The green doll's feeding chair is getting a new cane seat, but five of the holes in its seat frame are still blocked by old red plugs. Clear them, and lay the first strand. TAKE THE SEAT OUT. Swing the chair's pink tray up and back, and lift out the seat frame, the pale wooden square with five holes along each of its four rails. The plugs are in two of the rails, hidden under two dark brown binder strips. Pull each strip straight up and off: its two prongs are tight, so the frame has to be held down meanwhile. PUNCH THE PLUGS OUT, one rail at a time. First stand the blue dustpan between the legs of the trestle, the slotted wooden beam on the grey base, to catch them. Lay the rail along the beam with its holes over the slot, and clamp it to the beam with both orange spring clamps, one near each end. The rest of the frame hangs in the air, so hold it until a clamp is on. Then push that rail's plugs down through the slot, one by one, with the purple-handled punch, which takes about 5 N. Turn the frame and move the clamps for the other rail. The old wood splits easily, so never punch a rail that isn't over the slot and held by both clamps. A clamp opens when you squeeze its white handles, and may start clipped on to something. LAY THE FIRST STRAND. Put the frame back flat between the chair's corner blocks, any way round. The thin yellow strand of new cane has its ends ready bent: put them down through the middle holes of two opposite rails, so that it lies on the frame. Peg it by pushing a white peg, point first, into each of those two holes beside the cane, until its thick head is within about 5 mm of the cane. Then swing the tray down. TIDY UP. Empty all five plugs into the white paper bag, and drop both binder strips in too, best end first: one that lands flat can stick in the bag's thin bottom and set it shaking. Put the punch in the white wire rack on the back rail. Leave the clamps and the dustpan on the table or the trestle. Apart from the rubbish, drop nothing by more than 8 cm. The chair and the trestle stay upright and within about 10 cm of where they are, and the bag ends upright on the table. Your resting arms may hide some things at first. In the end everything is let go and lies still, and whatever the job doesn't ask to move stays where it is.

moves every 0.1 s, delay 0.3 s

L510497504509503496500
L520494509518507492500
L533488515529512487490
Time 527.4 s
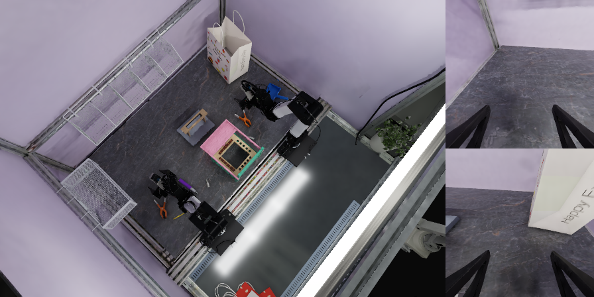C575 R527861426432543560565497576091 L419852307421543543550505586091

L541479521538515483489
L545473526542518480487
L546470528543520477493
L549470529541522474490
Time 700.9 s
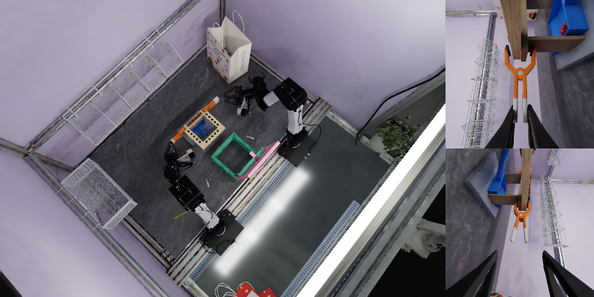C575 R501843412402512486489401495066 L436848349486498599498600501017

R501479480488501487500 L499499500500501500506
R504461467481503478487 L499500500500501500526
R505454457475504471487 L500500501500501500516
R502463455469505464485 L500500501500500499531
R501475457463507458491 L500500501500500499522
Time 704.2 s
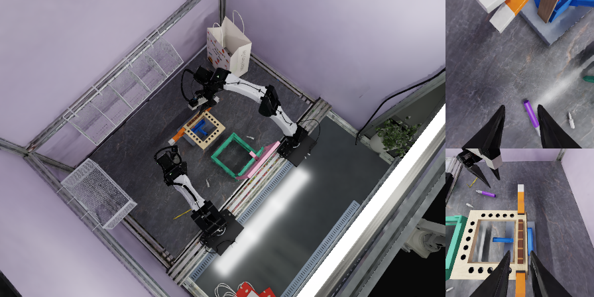C575 R470834385453571448428502569029 L449849319494596527599502514045

L517514462469481491500
L514510468475486493500
L511506474482492495500
L509505481487495496500
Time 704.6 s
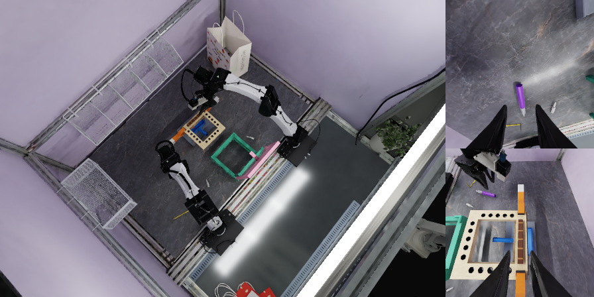C575 R470834385453571448428502569029 L452853314502600497592499539041

L508506485490498496500
L508506487491499496500
L508506488491500496500
L507506488492501496500
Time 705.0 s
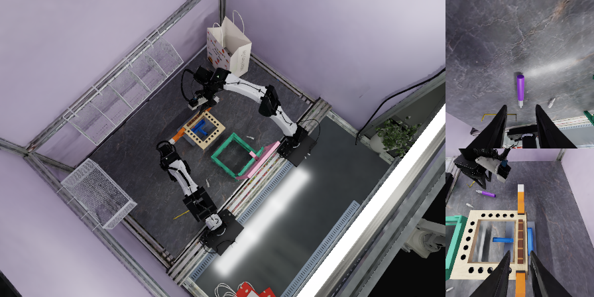C575 R470834385453571448428502569029 L453853311504599489589502545041

L506505490493501496500
L504503492495500497500
L502501495
L501500498
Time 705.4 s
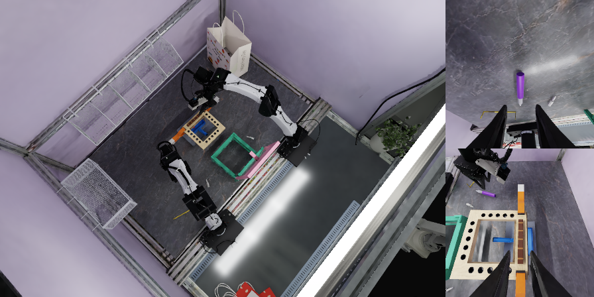C575 R470834385453571448427502569029 L454854309506598483589502546041

hold
hold
hold
R494508495
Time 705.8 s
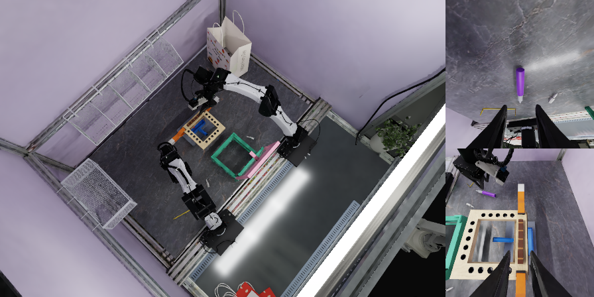C575 R470834385453571448427502569029 L454854308508598481589502545041

R490515492
R489516491
R487514490501501501500
R487512492
R489510494501503501500
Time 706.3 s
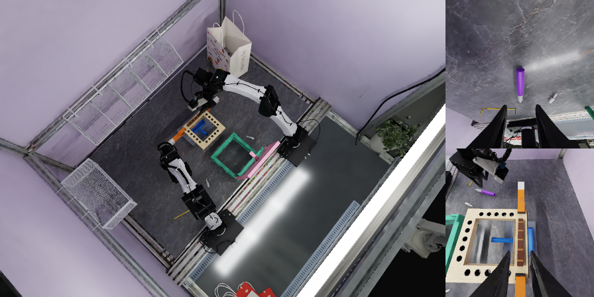C575 R469838384454571447427503568029 L454854308507598481589502545041

R490507496501503501500
R491505497501503501500
R492502497
R493503497
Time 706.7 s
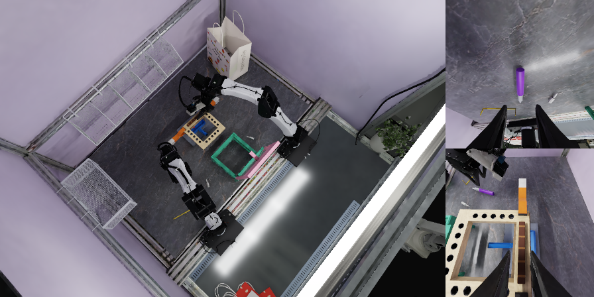C575 R466843382454571448427503568029 L454854308507598481589502545041

R494504497
R495504497
R495502498501502500494
R496500498501502500494
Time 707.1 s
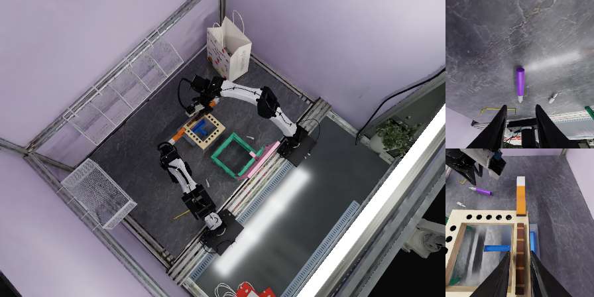C575 R465845381453571448427502569029 L454854308507598481589502545041

R497498499
R497498499
R497498499
R497498499
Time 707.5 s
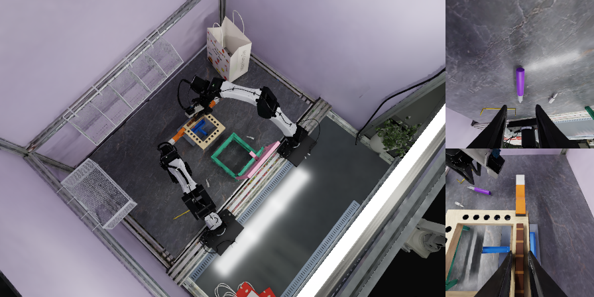C575 R464846381452571448428502569024 L454854308507598481589502545041

R498498499501501500495
R498498500501501500495
R498498501
R499498502
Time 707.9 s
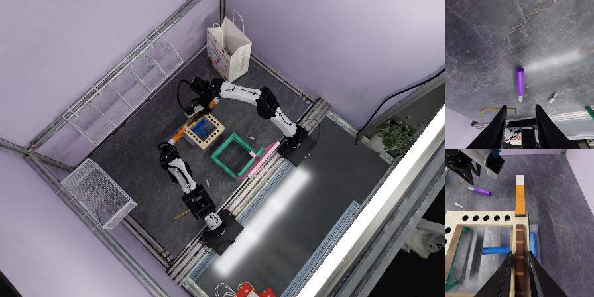C575 R464846380453571448428503569022 L454854308507598481589502545041

R499498501
R500498501
R500498501501500501481
R500498501501500501481
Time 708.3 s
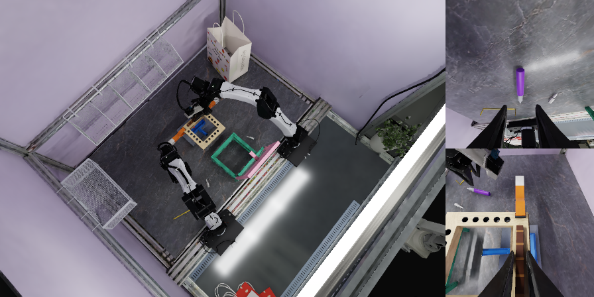C575 R464846380452571449428502570019 L454854308507598481589502545041

R500498501501500500490
R500498501500500500490
R500498501500500500490
hold
